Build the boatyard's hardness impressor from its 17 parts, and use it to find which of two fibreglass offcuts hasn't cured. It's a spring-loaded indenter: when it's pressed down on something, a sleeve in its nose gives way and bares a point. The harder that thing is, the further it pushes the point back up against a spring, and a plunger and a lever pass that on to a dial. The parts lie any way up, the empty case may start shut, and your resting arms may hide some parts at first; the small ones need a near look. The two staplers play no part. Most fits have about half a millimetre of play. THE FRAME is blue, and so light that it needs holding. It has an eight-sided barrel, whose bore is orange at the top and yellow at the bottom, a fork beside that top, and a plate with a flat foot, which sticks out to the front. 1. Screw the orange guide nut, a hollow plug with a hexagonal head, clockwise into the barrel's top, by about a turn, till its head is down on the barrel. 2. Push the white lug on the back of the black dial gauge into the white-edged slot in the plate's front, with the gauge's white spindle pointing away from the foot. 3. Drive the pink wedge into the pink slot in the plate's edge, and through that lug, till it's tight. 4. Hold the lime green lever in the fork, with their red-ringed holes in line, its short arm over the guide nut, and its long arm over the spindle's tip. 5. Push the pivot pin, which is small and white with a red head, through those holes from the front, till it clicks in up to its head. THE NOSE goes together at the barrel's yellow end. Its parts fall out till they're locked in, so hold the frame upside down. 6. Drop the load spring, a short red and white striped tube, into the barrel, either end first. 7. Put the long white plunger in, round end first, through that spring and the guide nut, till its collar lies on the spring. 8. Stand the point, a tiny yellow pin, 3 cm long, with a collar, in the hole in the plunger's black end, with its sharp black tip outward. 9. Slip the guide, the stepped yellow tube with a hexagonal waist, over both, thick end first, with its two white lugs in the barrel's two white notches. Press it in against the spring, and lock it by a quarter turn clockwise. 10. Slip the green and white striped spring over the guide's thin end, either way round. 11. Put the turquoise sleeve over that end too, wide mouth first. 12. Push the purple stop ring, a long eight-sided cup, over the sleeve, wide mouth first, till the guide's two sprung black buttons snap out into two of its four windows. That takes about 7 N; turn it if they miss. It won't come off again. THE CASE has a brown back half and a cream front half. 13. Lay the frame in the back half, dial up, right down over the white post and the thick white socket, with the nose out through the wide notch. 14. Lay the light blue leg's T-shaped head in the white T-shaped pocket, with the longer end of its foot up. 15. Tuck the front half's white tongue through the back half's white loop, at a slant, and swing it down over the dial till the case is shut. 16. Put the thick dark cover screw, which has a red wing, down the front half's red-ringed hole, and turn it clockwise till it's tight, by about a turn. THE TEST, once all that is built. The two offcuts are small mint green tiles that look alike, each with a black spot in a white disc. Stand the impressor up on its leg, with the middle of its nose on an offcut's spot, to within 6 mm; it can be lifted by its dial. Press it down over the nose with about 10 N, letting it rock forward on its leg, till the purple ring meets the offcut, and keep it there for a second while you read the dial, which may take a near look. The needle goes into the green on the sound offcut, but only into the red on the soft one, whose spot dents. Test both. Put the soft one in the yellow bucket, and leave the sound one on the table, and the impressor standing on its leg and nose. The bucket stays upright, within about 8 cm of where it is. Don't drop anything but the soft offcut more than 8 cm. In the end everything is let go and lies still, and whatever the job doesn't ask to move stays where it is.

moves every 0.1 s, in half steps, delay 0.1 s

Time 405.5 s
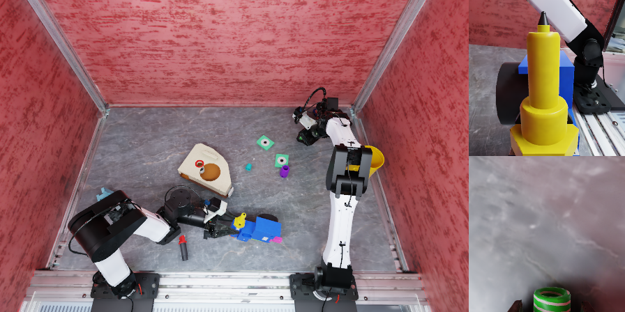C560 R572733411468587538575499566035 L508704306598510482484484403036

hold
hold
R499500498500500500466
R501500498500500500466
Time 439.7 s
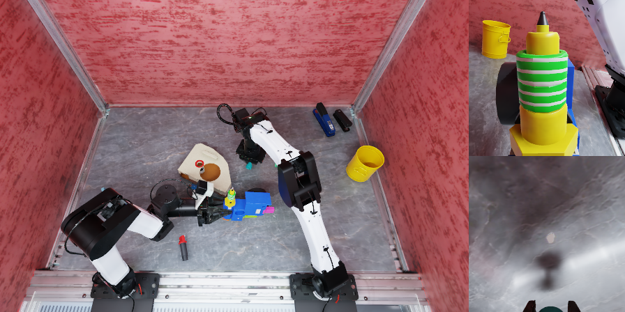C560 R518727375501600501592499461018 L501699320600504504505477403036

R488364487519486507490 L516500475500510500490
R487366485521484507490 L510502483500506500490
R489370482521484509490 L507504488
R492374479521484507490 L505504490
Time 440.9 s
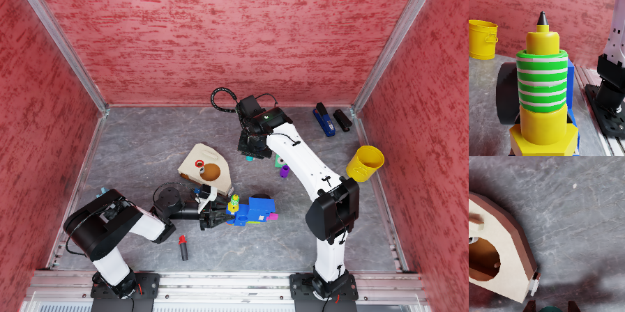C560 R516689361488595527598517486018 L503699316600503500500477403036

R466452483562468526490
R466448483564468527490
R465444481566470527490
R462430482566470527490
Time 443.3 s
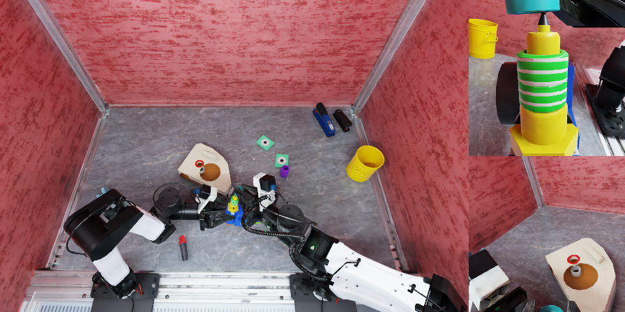C560 R506673324433513573573526563018 L503699316600503500501477403036

R491480492509496510490
R491480492507496509490
R491480492506496507490
R492480494506494507490
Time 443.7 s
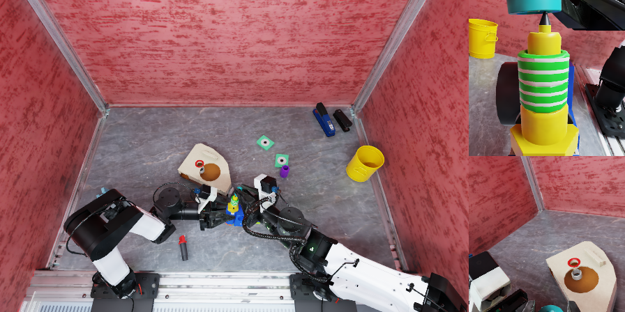C560 R507673324433510573573526563018 L503699316600503500501477403036

R492480494506494507490
R490480495506494507490
R493480496505496505490
R493480496505496505490
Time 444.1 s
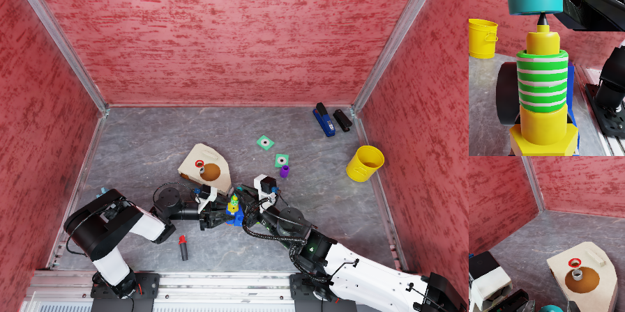C560 R506673323432510573573526564018 L503699316600503500501477403036

R495482497505498505490
R498484499
R498488499
R500494500
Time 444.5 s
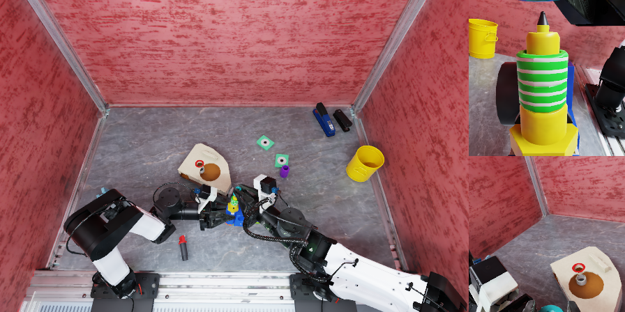C560 R506671323431507572571526565018 L503699316600503500501477403036

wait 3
R500504500
R499510498
R497514497
R496524495
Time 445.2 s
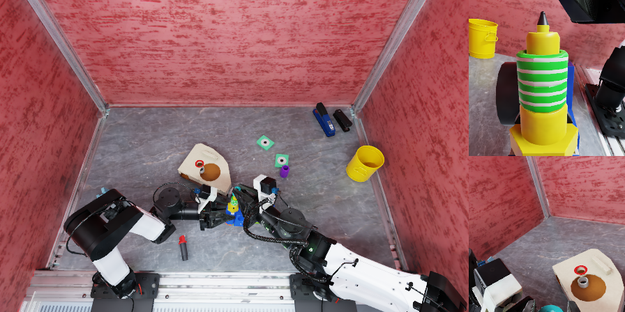C560 R505670323431505572570526566018 L503699316600503500501477403036

R499528498
R504524499
R505514503
R505512503
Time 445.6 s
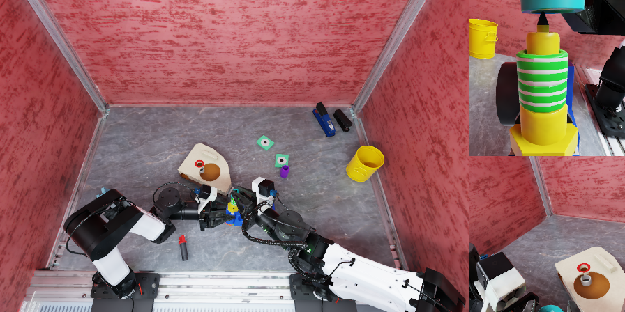C560 R504672322430506571570526567018 L503699316600503500501477403036

R504512501
R504514501
R504514501
R504510501
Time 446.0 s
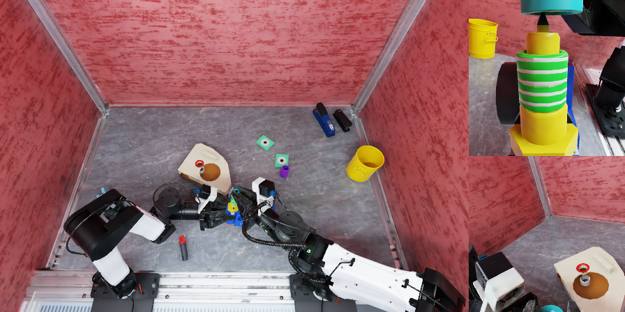C560 R504673322431506572570526566018 L503699316600503500501477403036

R502504501
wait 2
R503502503
R504502507500502500490
R502504506
R498504501498500499490
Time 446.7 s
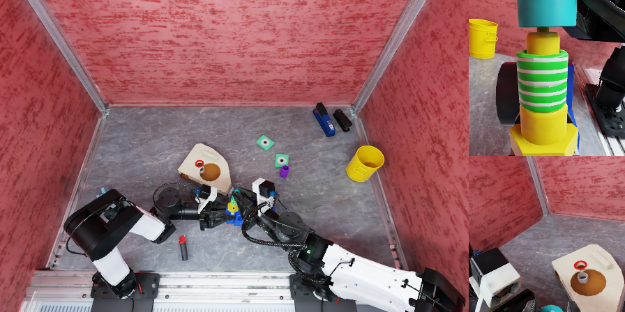C560 R505674322431506572571526566018 L503699316600503500501477403036

R498506501
R500506500
R500508500
R500512500
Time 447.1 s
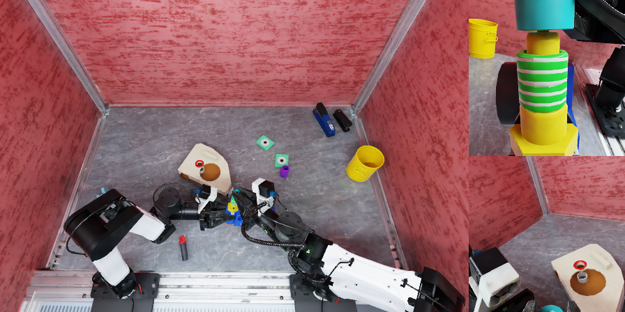C560 R505674322431507572571526565018 L503699316600503500501477403036

R498512499498498499490
R497512497
R497508497
R497508497
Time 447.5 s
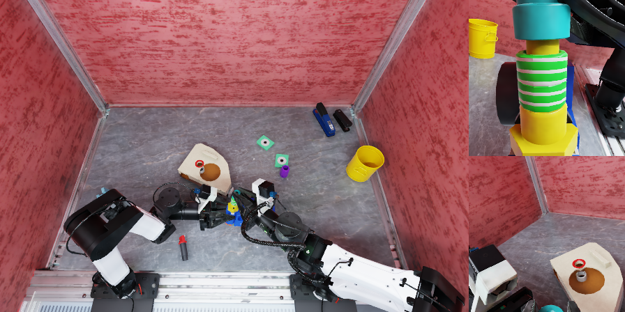C560 R505675322432507573571526565018 L503699316600503500501477403036

R497508497
R497508497
R497508497
R498508499
R498508499
R498508499
hold
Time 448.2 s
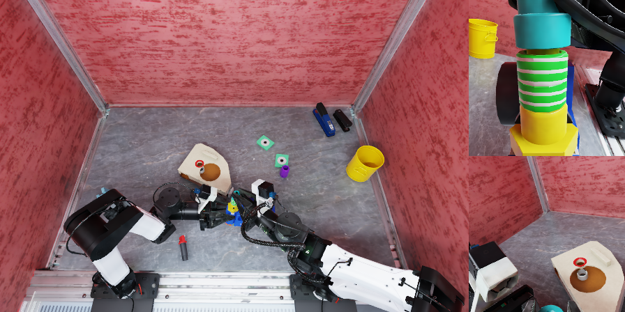C560 R505676322431507572571526566018 L503699316600503500501477403036

hold
hold
R500498500500500500514
R500500500500500500513 L500502500
R512496490500500500512
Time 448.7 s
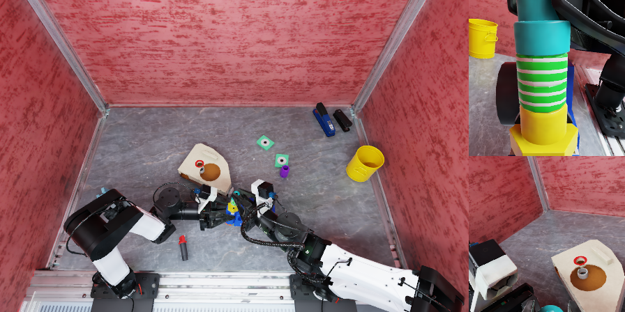C560 R504676322431508572571526566024 L503699316600503500501477403036

R523494479
R541486468499502496500
R554480462497506490500
R548474499490512474500
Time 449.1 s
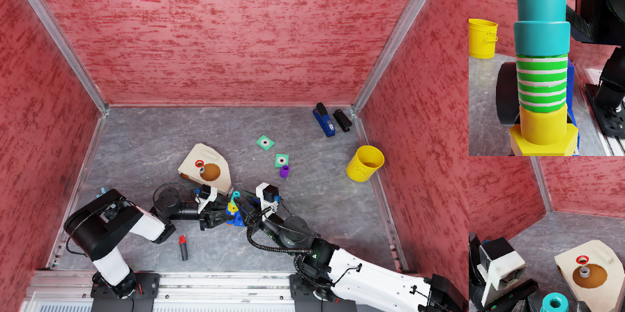C560 R508674318430506571570526567030 L503699316600503500501477403036

R533470536486518458500
R524464564482522451500
R525476566478520446500
R532490555474516445500
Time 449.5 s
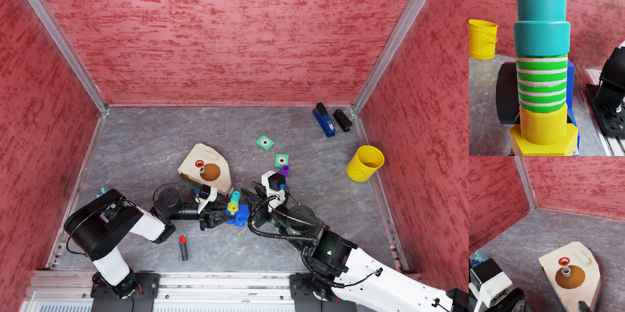C560 R512664323438519576578520559030 L503699316600503500500477403036

R537490550470512446500
R539492541467510451506
R537498535462508455506
R527518523457506458506
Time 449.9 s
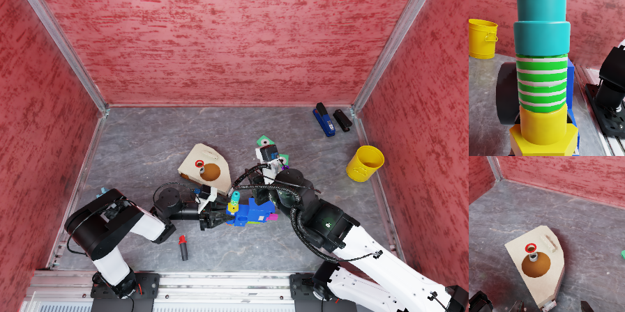C560 R516660333452542577587509549034 L503699316600503500500477403036

R522530519454506461500
R513542511451506466500
R511546509449510469500
R512546507449512473505
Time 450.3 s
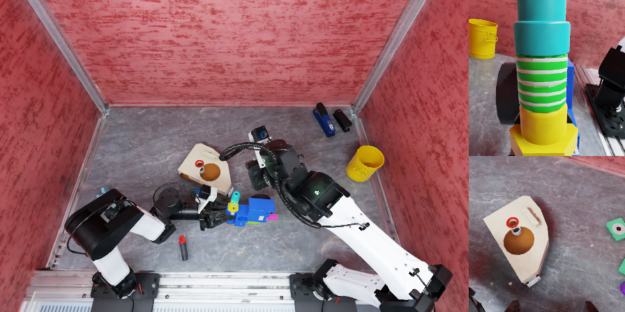C560 R516663339465566567589503545038 L503699316600503500500477403036

R514544506449514475505
R518544503450516477505
R519544501452516476500
R530556510454516476500
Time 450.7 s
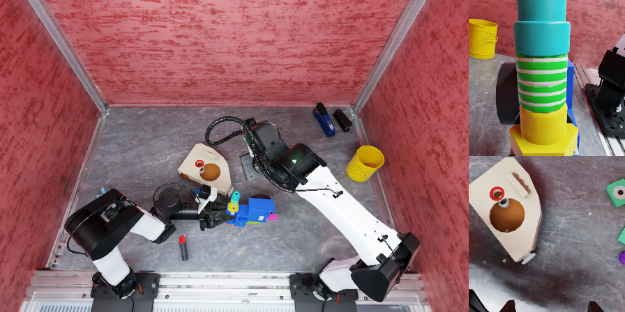C560 R515669343477583550592502538044 L503699316600503500500477403036

R541568520456516477500
R541556513466514483500
R542552517474508489505
R542546523484504494505
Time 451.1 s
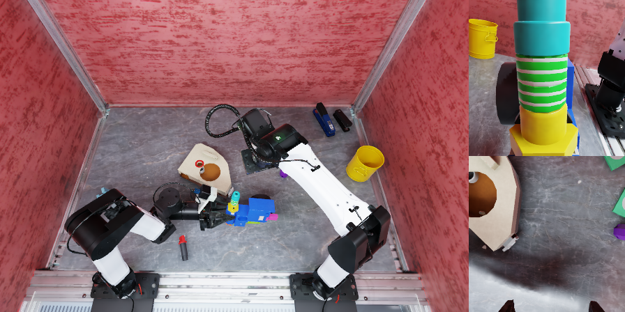C560 R519680347490594534595499531046 L503699316600503500500477403036

R548548536488502495500
R553564541490500495500
R549572542491496496500
R549570540493496498500
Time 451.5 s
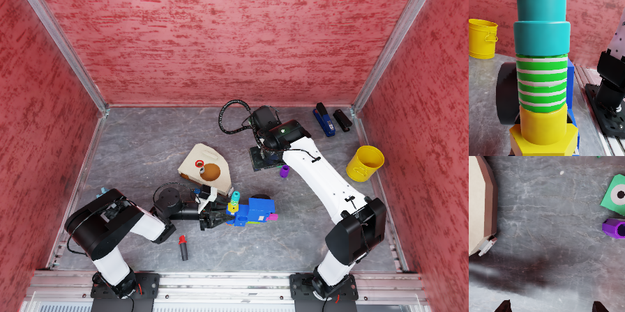C560 R527687352493596528596499526049 L503699316600503500500477403036

R551564540
R553562539
R554564537500494500500
R555564534500494500500
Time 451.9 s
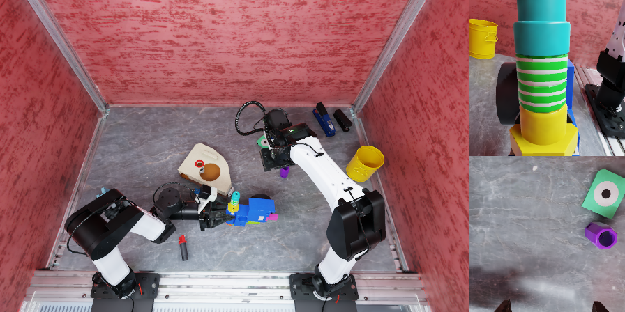C560 R536698357495596526597499525049 L503699316600503500500477403036

R554564530500494500500
R553560524498494501500
R539544520500492500500
R528540517501492502500 L499502498501500502490
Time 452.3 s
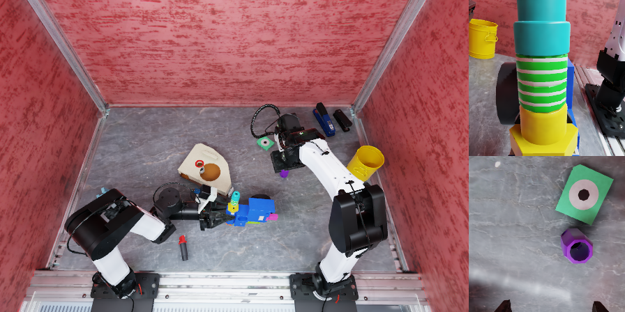C560 R546708361495597525597499525049 L503699316600503500500477403036

R518538512501492502500 L501502498503500503490
R515540510 L501504496
R517538508 L501504496504500505490
R514532506 L501500496505500505490
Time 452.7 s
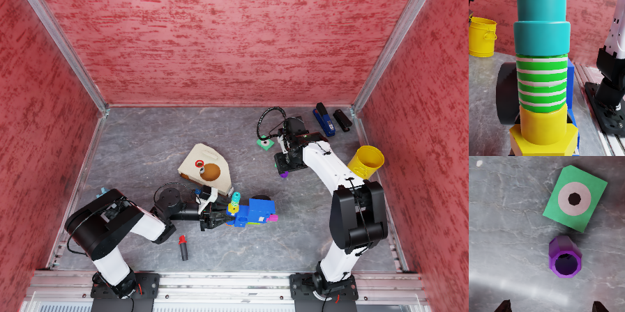C560 R549713363494596526596499527049 L504700316600504499500477403036

R514528504 L499498496505500505490
R512524505 L499494496507500502490
R513526502 L499492498507500502490
R513526501 L499492496506500500490
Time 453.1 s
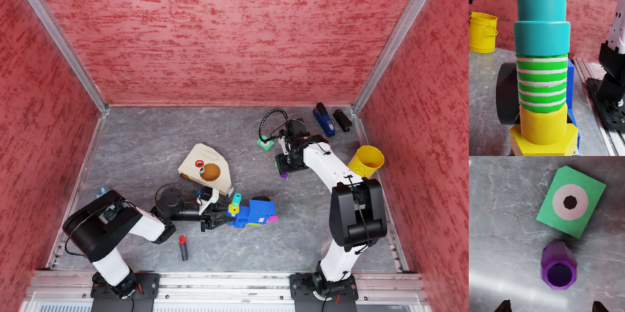C560 R550716364493596527596499527049 L504701316600507500501478402036

R512524499 L499494496
R510518499 L499496498
R508514498
R507512496
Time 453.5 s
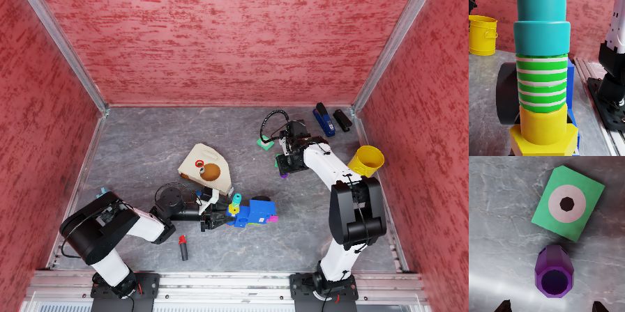C560 R551718365493596527596499527049 L504700315600507500501480402036

R507512496
R507512494494500500500
R507512494
R505508495
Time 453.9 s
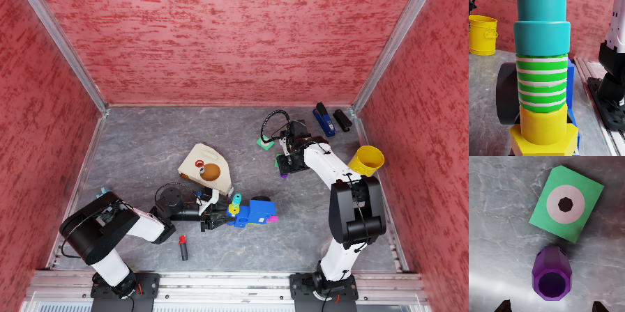C560 R551718365493596526596499527049 L504700315600507500501481402036

R503502495
R501500496
R501500496
hold
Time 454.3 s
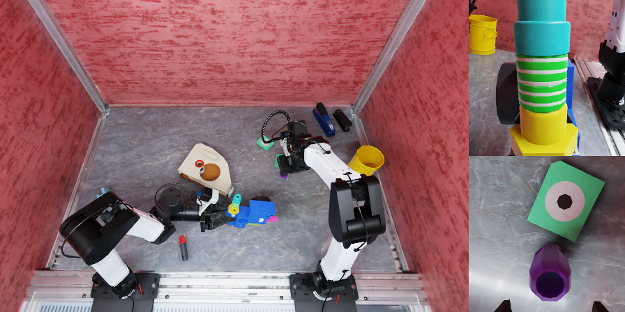C560 R552719364493597525596500528049 L504700315600507500501480402036

hold
hold
hold
hold
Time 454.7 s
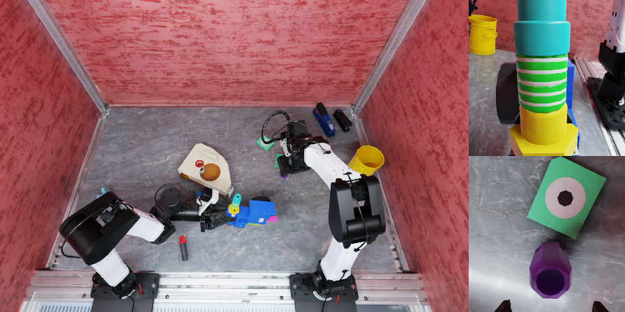C560 R552719364493597524596500528049 L504700315600507500501480402036

R496518507
R493534512
R491540513
R491538513
R492530515
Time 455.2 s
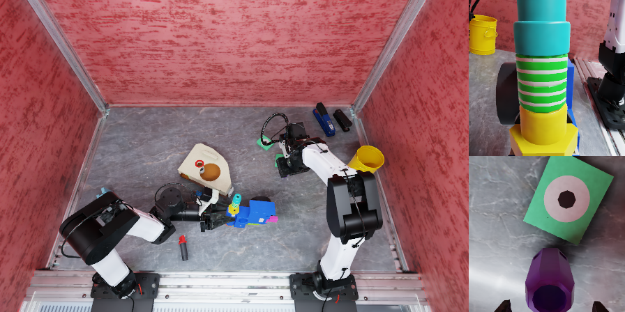C560 R552724364494597522596500528049 L504700315600507500501480402036

R492522517506498500500
R494520514
R493518510
R495518510
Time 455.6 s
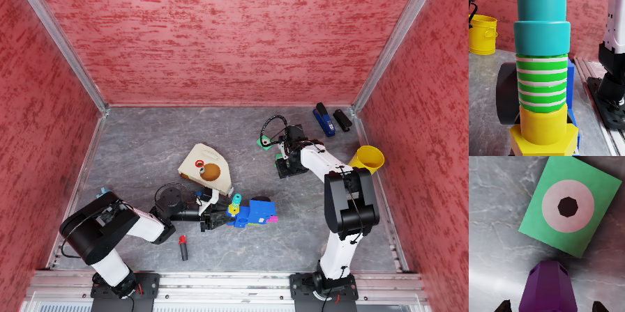C560 R551728366494597523596500528049 L504700315600507500501480402036

R495518510
R495520510
R494516508
R493510506
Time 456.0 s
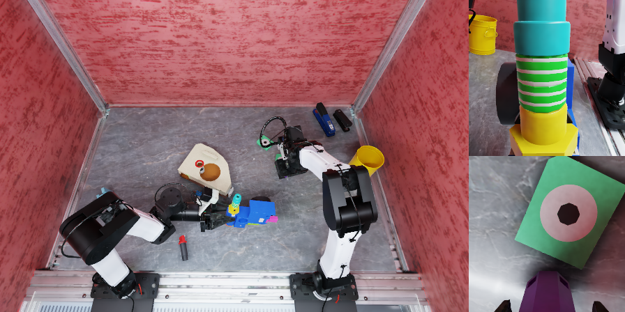C560 R551730367494597523596500528049 L504700315600507500501480402036

R495504504
R495502504
R495502504
R494504502
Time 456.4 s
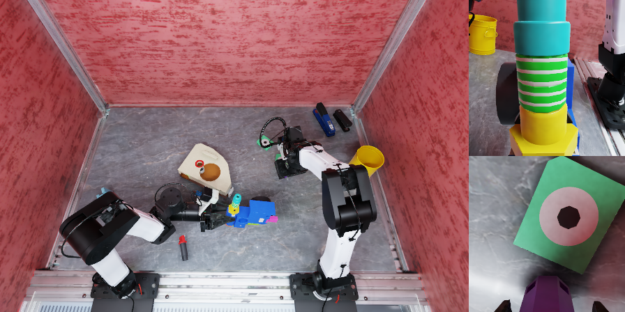C560 R551731367493597524596500528049 L504700315600507500501480402036

R496504501
R496502501
hold
hold
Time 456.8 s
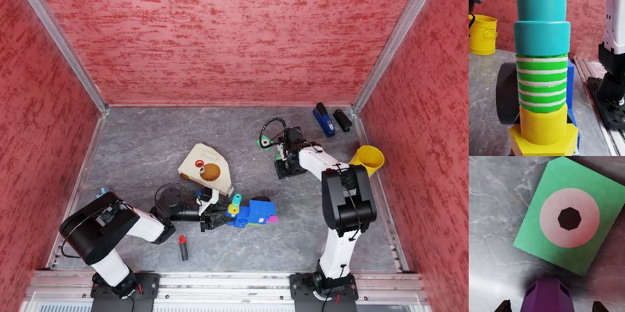C560 R551731367493597524596500528049 L504700315600507500501480402036

hold
hold
hold
hold
R500500500500502500460
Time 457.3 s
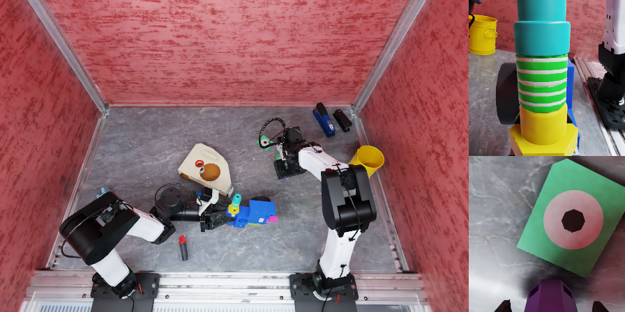C560 R551731367493597525596500528049 L504700315600507500501481402036

R500500500500502500460
R500500500500502500470
R500500500500500500471
R500500500500500500471
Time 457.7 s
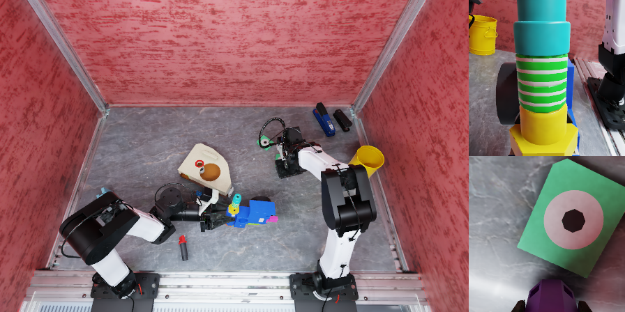C560 R550731367493597525596500528031 L504700315600507500501481402036

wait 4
R502484499
R502468499
R493428496498498501490
R484388496501496502490
R474352491504492505490
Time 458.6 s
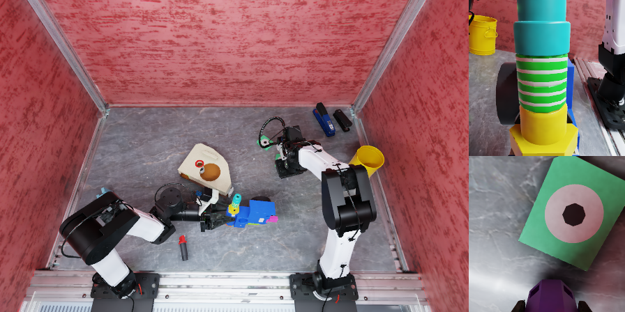C560 R550729367493597522596500528031 L504700315600507500501481402036

R470334475504490505490
R465338450500488508490
R457352429495484510490
R443380404489480512490
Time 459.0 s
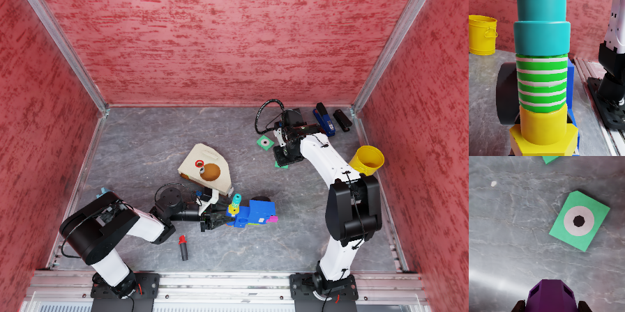C560 R545707367490596526595501532031 L504700315600507500501481402036

R432398393487476512490
R432418395489476513490
R438426405491478513490
R445432416494480514490
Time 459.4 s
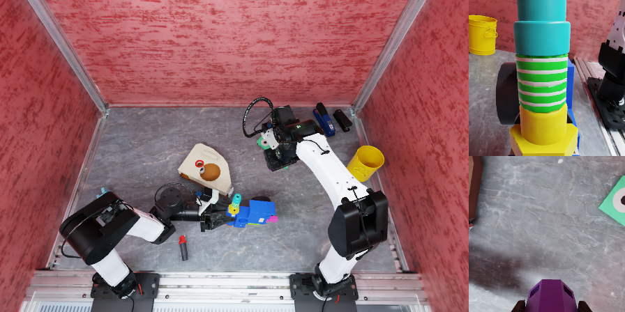C560 R534695354483597519589507544031 L504700315600507500501481402036

R465444443497488511490
R455430438496486514490
R444414427496482516490
R430394410495476518490
